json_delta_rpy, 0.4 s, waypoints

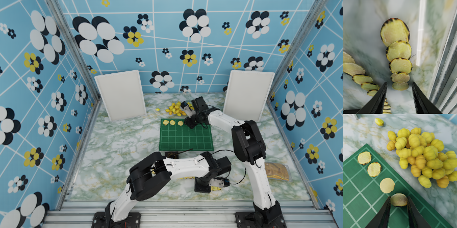R 512 -26 27, 42 40 -82, 69 -73 0, 32. L 146 -67 13, 0 1 -100, -100 10 0, 49. Camera -114 62 882, 62 1 -78, 0 -100 -1

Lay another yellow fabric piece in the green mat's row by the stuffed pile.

{"right": {"position": {"x": 1.2, "y": -3.0, "z": 0.4}, "rotation": {"roll": 0.1, "pitch": 0.2, "yaw": -0.3}, "grip": 0.51}, "left": {"position": {"x": -0.8, "y": 1.8, "z": 1.0}, "rotation": {"roll": 0.2, "pitch": 0.5, "yaw": -0.1}, "grip": 0.25}}
